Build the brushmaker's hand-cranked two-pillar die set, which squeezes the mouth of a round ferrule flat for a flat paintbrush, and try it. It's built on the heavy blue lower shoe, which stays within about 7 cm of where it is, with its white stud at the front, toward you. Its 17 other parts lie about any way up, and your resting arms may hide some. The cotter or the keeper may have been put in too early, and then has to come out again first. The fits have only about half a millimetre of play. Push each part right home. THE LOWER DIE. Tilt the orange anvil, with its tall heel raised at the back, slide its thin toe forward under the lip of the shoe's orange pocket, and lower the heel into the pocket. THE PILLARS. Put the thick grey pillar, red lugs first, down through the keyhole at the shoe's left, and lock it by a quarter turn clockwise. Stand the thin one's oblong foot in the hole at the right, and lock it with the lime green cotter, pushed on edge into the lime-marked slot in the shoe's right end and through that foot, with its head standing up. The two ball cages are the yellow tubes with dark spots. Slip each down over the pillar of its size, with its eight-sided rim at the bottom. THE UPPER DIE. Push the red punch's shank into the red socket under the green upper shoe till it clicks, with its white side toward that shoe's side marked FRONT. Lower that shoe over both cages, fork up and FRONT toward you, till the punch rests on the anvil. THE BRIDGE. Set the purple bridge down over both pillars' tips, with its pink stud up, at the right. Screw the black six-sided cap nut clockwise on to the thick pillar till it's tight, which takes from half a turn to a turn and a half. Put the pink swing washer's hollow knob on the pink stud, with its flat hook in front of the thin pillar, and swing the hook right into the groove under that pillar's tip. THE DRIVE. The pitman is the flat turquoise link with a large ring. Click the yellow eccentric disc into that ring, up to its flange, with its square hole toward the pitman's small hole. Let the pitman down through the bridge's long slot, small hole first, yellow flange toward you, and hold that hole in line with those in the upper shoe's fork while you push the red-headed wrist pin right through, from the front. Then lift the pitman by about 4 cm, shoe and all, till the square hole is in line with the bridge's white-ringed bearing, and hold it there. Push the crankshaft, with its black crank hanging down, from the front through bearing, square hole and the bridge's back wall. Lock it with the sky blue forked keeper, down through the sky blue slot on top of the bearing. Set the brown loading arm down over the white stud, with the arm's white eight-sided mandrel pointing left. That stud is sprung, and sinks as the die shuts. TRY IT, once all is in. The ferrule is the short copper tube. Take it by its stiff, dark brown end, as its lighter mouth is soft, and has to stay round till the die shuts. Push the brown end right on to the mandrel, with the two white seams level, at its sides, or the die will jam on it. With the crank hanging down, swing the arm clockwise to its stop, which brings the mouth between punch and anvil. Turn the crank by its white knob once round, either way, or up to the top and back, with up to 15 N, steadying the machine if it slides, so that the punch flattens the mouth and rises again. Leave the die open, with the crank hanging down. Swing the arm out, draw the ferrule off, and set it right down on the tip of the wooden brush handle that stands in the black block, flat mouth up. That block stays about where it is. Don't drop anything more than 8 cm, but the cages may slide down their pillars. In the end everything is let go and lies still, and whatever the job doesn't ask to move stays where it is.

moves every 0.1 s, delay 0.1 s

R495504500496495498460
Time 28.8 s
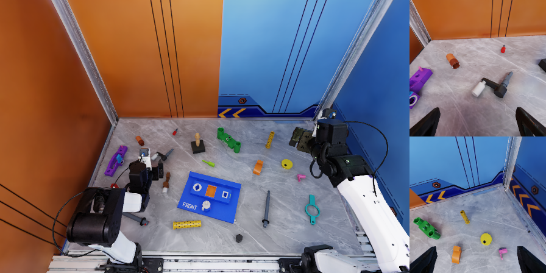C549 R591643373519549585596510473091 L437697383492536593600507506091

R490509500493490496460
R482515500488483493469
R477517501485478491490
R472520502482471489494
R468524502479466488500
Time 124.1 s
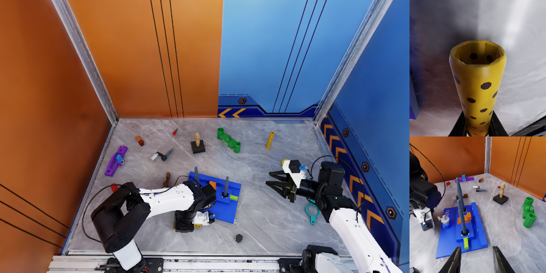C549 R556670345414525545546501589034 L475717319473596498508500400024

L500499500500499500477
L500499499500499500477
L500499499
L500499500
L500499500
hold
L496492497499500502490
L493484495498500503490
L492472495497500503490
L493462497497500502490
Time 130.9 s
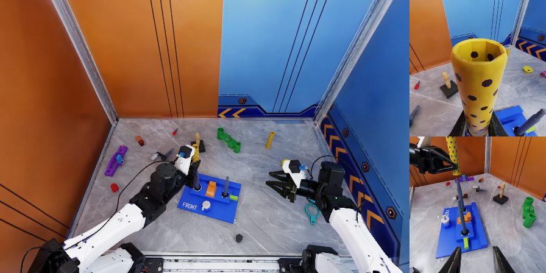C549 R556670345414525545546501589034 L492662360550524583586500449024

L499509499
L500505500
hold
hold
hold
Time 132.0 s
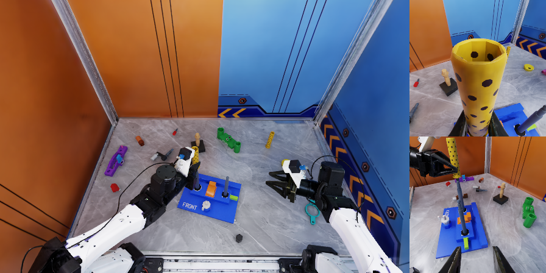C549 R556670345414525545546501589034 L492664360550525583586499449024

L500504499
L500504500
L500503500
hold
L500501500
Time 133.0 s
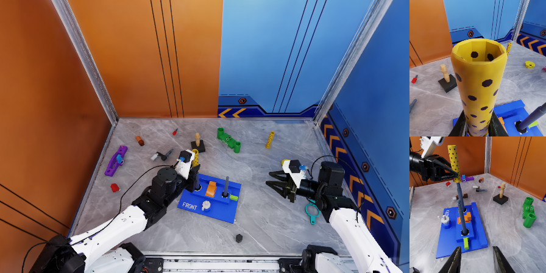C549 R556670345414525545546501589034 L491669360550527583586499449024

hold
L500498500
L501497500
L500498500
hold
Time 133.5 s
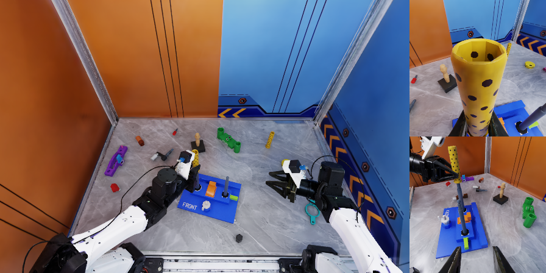C549 R556670345414525545546501589034 L491669360550526583586499449024

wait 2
L500501500
L501503500501500499490
L501506500
L500508501
L500506502
L500505502
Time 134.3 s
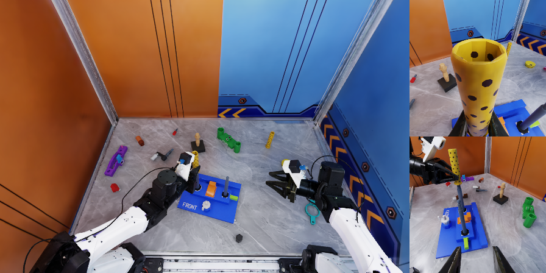C549 R556670345414525545546501589034 L491671360550525583586499449024

L501505501
L501506501
L501507501
L500507501
L500505501
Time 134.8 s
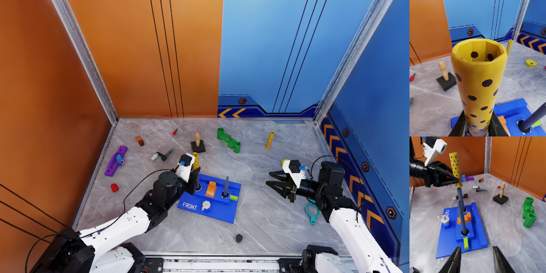C549 R556670345414525545546501589034 L492674360550525583586499449024

L500506501
L501506501
L501506501
L500507500
L499507501
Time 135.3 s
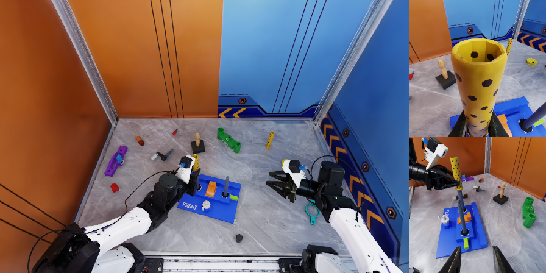C549 R556670345414525545546501589034 L492676360550525583586499449024

L499508500499499501490
L500508501
L500505501
L499504501
L499503500
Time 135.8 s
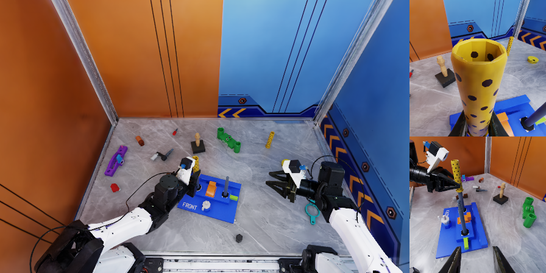C549 R556670345414525545546501589034 L491679360550526583586499449024

L499502500
hold
hold
hold
R503502507496504499513 L500501500500500500523
R506504515493507497513 L501501500500501500523
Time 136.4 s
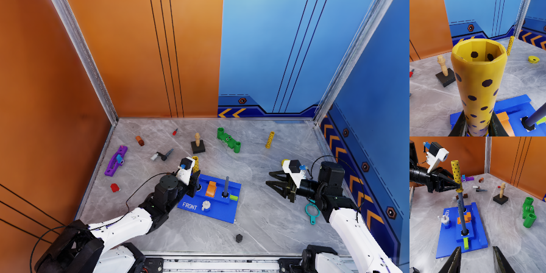C549 R556670345414525545547501588037 L491679360549526583586499449025

R512505530487513495508 L500502500499500501520
R516506541483517493500 L499509499496500503500
R522510555478522490500 L495513492494500504500
R525514563475525488500 L491514486494500505500
R529522569474528486500 L487512476494501506500
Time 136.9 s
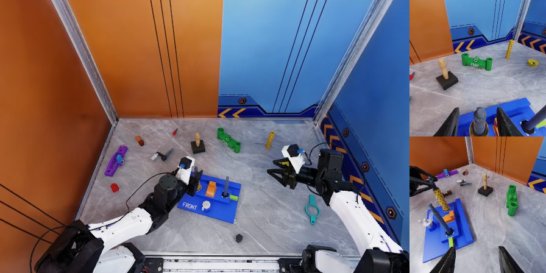C549 R561669360425539554561509579047 L491677360549523584586499449046

R531528569473529484500 L484512469493502507500
R533534567474530483500 L484521470491507514500
R533537565474530482500 L484532474489512521500
R532540558477528482500 L483548478485519529500
R530541552479526482500 L483556479482525533500
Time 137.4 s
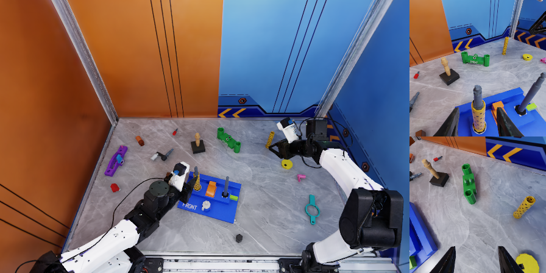C549 R572677390454567558585515550047 L486676352551527581584505445046

R526540542482523483500 L481551475480532530500
R522538536485520484500 L481542469479539525500
R518534527488516486500 L480528462479541513500
R514530522490514488500 L482516455480542503500
R510524516492510491500 L484493455486537488500
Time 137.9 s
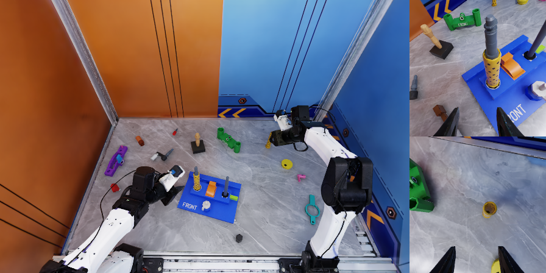C549 R581690408481583552596505527047 L473689351557558558562516423046

R506519512494508493500 L487474458491532477500
R502513506496504496500 L487459467498522470500
R499510502498502498500 L487450476503515466500
R497508500 L489451482506508468500
R497508500 L491454488506504472500
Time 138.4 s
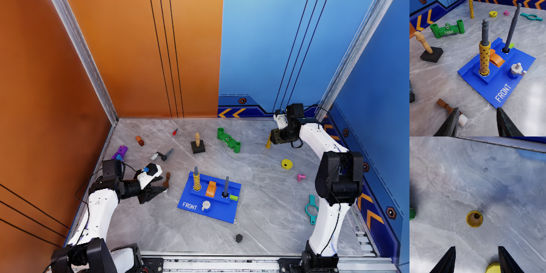C549 R583693412490586550598500520047 L459680347577547543546505412046

R497508500 L495463490505501477500
R497508500 L495471492502499482500
R497508500 L499480492499500486500
R497508500 L503485492497501488500
R498508500 L506488492496501489500
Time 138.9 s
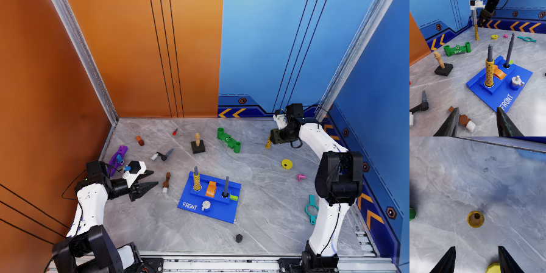C549 R583694412490586550598500520047 L454672347582531548548507413046

R499507500 L506489491496501490500
R500505500 L505490492496501490500
R500502500 L505490492496501491500
L504492492496500492500
L504494494496500494500
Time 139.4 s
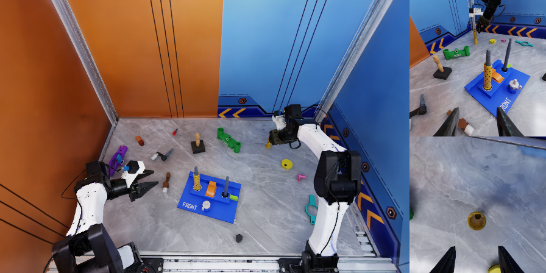C549 R583695412491587549598500519047 L454670346584527547547505412046

L503497495496500496500
L502499497497500498500
L501500498
hold
hold
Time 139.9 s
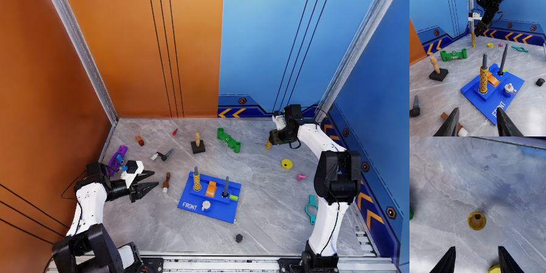C549 R583695412491587549598500519047 L455669345585525546547500412046

hold
hold
R500503505501503500500
R499507511503507501500
R498517516503508501500
R497526519503507500500
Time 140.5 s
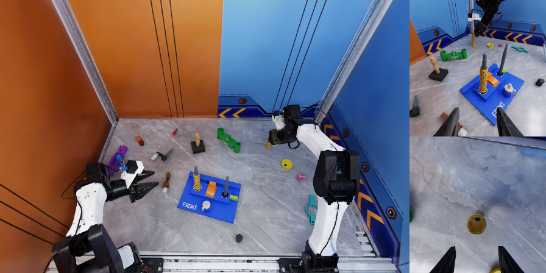C549 R582696413491586550598500518047 L455669345585525546547500412046

R498529518501505500500
R499527516
R500519514
R500511515
R500506515503500500500
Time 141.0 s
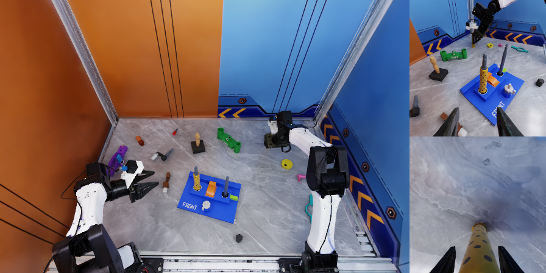C549 R581709417493587548599501513047 L455669345585525546547500412046

R499505514
R500500512
R500496509
R500492508503500500500
R500491508503500500500
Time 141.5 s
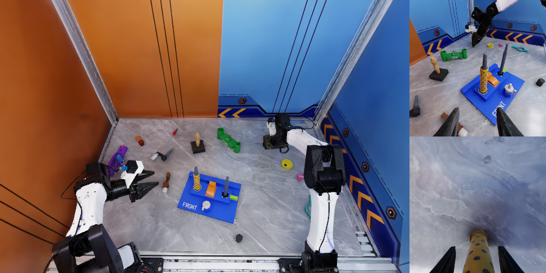C549 R581714419493587548599501512047 L455669345585525546547500412046

R500491507
R500492507
R501495505
R501497503
hold
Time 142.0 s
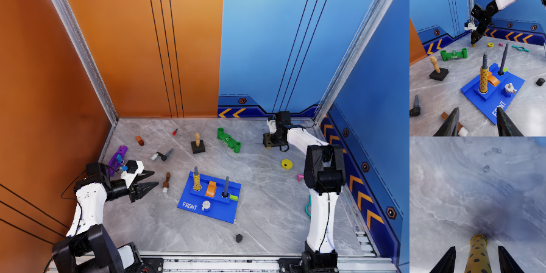C549 R580711421493586550599500512047 L455669345585525546548500412046

hold
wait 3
R501500499500500500460
R500501499500500500460
R500500499500500500473
R500500499500500500481
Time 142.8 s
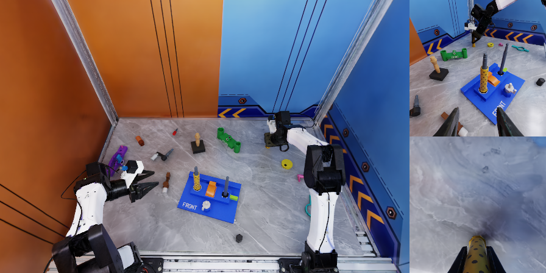C549 R581711421494586551599500512020 L455669345585525546548500412046

R500500499500500500481
R500500499500500500481
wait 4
R500496497498500500490
R500491494497500500490
R500480493497500500490
R499470492496499500490
R487459490498494500490
